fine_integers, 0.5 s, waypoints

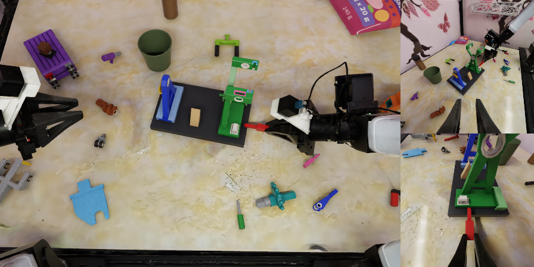R 308 -140 44, 22 82 -53, 97 -22 7, 12. L 251 230 235, 44 -84 -30, -89 -46 0, 22. Camera -2 12 712, 41 1 -91, 1 -100 -1
30785,-14014,4448,-18073,-15010,-10612,1208,25062,23022,23482,18254,-11059,13392,2217

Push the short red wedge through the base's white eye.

29966,-13105,3858,-17857,-14619,-10113,0,25055,23017,23479,18260,-11055,13411,2221
